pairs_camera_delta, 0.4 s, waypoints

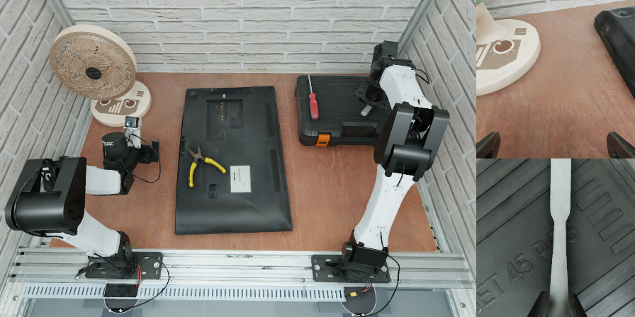R 441 -183 939, 30 16 94, 78 53 -34, 15. L -312 -61 930, 4 -52 86, 99 12 3, 89. Camera 824, -1 -50 -86

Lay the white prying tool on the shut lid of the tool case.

R: position x=+5 y=-6 z=+11 rotation rx=+2.6 ry=+1.9 rz=+0.4 grip=-15 | L: position x=+0 y=+0 z=+0
